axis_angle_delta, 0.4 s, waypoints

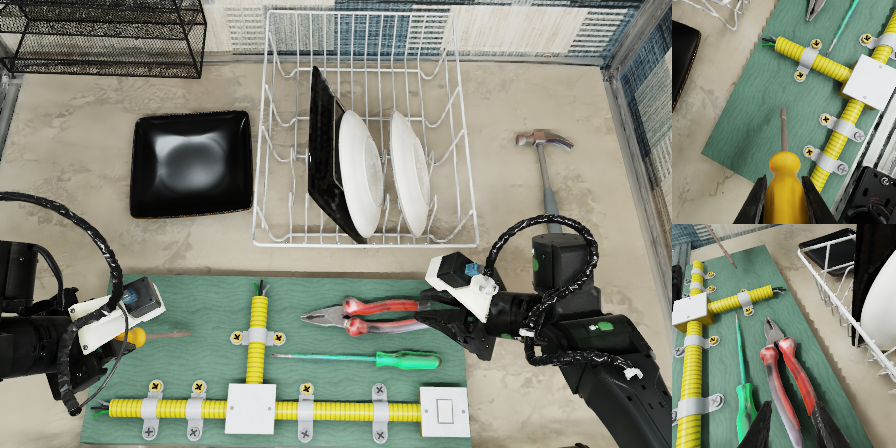R 229 -152 144, 28 80 -54, 92 -38 -9, 30. L 180 230 195, 25 -38 -89, -90 -44 -6, 24. Camera 14 -6 881, 42 -3 -91, -3 -100 2

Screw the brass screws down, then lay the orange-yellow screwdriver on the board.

right position: 0.0 0.0 0.0; gripper: 3.0
left position: 3.6 -1.0 -2.4; rotation: -0.73 -0.29 0.61 24.3; gripper: 0.0
